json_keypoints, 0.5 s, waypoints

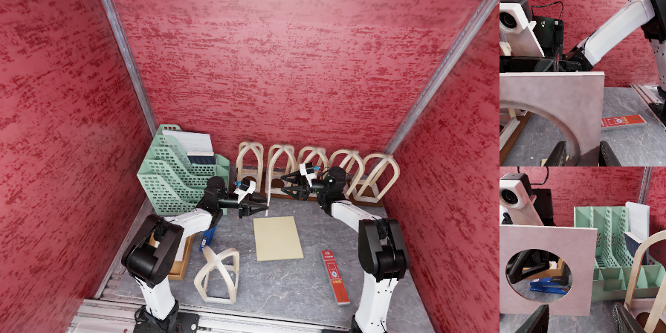R 443 -56 248, 0 100 1, 100 0 1, 50. L 346 16 243, 0 -100 1, -100 0 2, 25. Camera -78 53 872, 69 4 -72, 9 -100 3
{"right": {"points": [443.1, -175.9, 247.3, 407.8, -56.0, 247.8, 477.9, -55.8, 248.7]}, "left": {"points": [346.0, 135.7, 242.2, 323.8, 15.7, 243.5, 368.4, 15.7, 242.7]}}

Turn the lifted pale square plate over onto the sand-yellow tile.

{"right": {"points": [442.7, -166.9, 243.7, 412.2, -46.7, 244.7, 474.9, -47.1, 244.1]}, "left": {"points": [345.9, 136.2, 243.4, 337.1, 16.2, 244.3, 357.1, 16.3, 244.0]}}
